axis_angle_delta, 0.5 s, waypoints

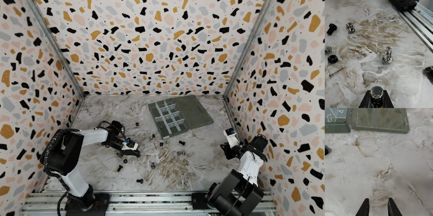R 246 -397 123, 68 24 -69, 33 -94 1, 25. L 223 79 77, -23 -84 -49, -95 30 -6, 15. Camera -131 -47 883, 65 -2 -76, -1 -100 1

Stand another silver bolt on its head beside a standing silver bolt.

right position: 0.0 0.0 0.0; rotation: -0.71 -0.67 0.21 0.1; gripper: 2.5
left position: 0.0 -0.7 1.2; rotation: -0.95 0.31 0.06 4.4; gripper: 0.0
